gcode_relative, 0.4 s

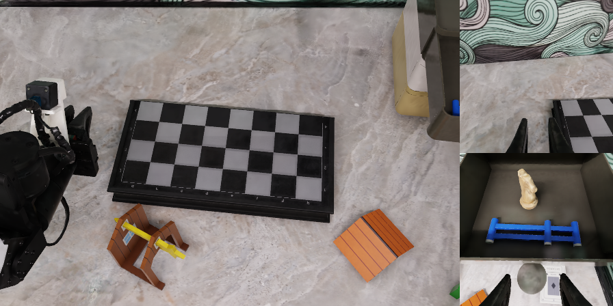R 302 -378 176, 76 -8 -64, -10 -100 0, 50. L 380 222 138, 96 -11 -25, -11 -99 -1, 20. Camera -24 -11 731, 50 1 -87, 1 -100 -1

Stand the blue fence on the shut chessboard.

T1 G91 G1 X-7.4 Y1.7 Z32.2 A0.0 B0.2 C-0.1 S50.0
T2 G91 G1 X0.0 Y0.0 Z0.0 A0.0 B0.0 C0.0 S19.8
